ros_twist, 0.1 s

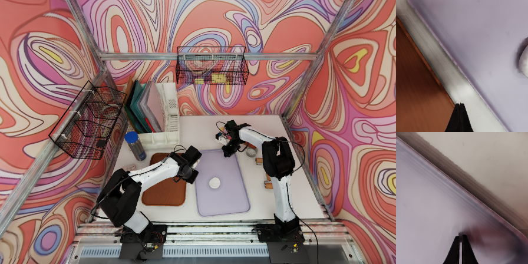R 403 -106 17, 1 24 -97, 66 -73 -17, 5. L 246 104 60, 22 -14 -97, -52 -85 1, 0. Camera -128 59 870, 64 0 -77, 0 -100 -1

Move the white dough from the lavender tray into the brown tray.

right_twist: {linear: {x: 0.000, y: 0.000, z: -0.030}, angular: {x: 0.00, y: 0.00, z: 0.00}}
right_gripper: {position: 0.004}
left_twist: {linear: {x: -0.032, y: -0.101, z: 0.015}, angular: {x: -0.01, y: -0.01, z: -0.38}}
left_gripper: {position: 0.042}
